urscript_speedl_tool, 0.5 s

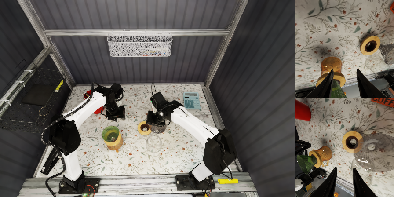R 8 724 410, -42 89 18, 90 43 -1, 35. L -174 742 447, 19 98 -2, 98 -19 3, 51. Camera 884, -1 77 63, 100 1 0

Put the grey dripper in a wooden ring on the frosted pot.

speedl(in_tool([0.038, 0.134, -0.022, 0.04, -0.13, 0.01]), a=5) # right
rq_move(157) # right
speedl(in_tool([0.002, 0.105, 0.096, 0.18, 0.01, 0.00]), a=5) # left
rq_move(115) # left
